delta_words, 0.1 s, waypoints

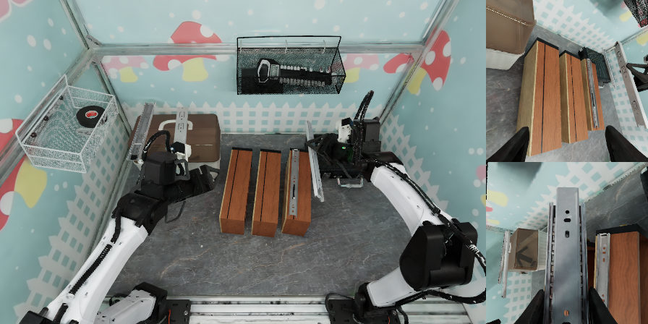R 240 623 567, -56 50 66, 65 76 -4, 41. L -94 600 427, 55 50 67, 76 -64 -14, 72. Camera 873, 1 78 63, 100 -1 0

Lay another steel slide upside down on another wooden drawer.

R left 71 up 83 near 25 tipaway 8 ccw 1 tipleft 21 close 41 L right 37 up 6 near 8 tipnear 2 cw 1 tipright 24 open 1
